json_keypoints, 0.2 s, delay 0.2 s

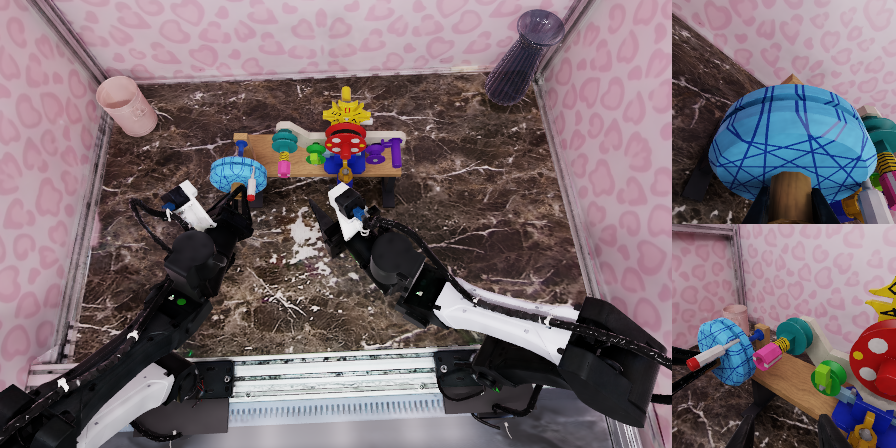R 287 6 241, 82 57 -7, 58 -82 1, 41. L 326 171 189, 96 -22 -20, -2 -72 69, 24. Camera 5 -2 879, 34 -1 -94, -4 -100 0
{"right": {"points": [189.4, -62.7, 249.4, 269.7, 31.0, 240.3, 304.7, -18.5, 240.9]}, "left": {"points": [211.0, 196.7, 213.5, 325.2, 154.8, 204.7, 326.0, 186.6, 174.2]}}

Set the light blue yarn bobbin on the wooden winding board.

{"right": {"points": [189.4, -62.7, 249.4, 270.0, 30.7, 240.2, 304.5, -18.1, 240.9]}, "left": {"points": [224.6, 196.7, 214.8, 339.0, 159.4, 202.1, 339.8, 181.1, 181.2]}}
